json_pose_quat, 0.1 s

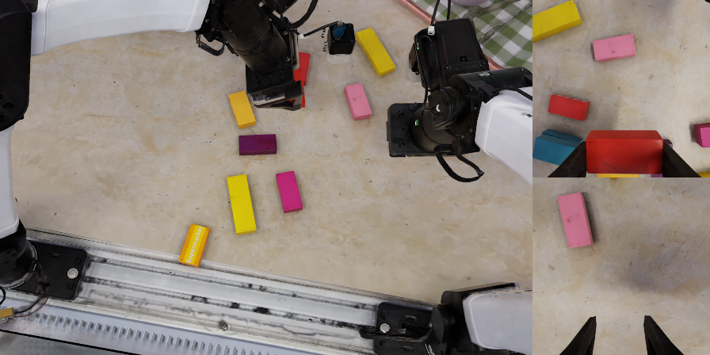R 267 -221 72, 33 6 -94, 19 -98 0, 42. L 314 -39 91, 14 -40 -91, -97 -22 -5, 59. Camera -111 -66 717, 40 6 -92, 17 -99 1
{"right": {"position": [0.267, -0.221, 0.072], "rotation": [0.016, -0.981, -0.095, -0.169], "gripper": 0.042}, "left": {"position": [0.314, -0.039, 0.091], "rotation": [0.115, 0.760, -0.612, 0.185], "gripper": 0.059}}

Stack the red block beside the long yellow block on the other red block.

{"right": {"position": [0.263, -0.213, 0.072], "rotation": [0.019, -0.980, -0.098, -0.172], "gripper": 0.062}, "left": {"position": [0.347, -0.038, 0.085], "rotation": [0.121, 0.723, -0.662, 0.156], "gripper": 0.047}}
